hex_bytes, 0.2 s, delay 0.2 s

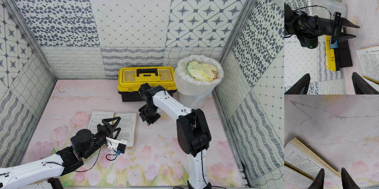R 25 797 456, -16 99 -2, 70 10 -71, 29. L -111 679 374, 63 17 75, -8 98 -16, 70. Camera 884, 0 78 63, 100 0 0

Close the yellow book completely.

800800800800800800A7F7F78F57F77357FC843335
